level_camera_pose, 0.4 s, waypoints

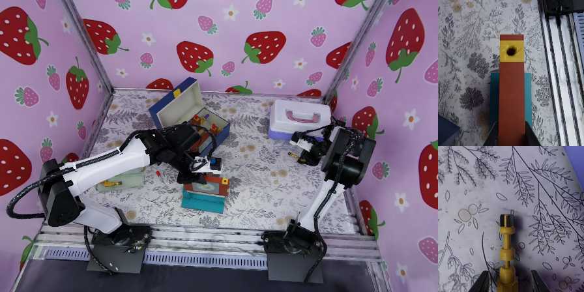R 374 892 537, -33 92 22, 56 0 83, 39. L -43 725 352, 53 84 -7, -15 1 -99, 20. Camera 911, 1 83 56, 100 -1 0
R593723384467592522556500583039 L489681338553584493485501401020

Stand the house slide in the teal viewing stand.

R593724384468592522556500583038 L490685338554584493485501401000
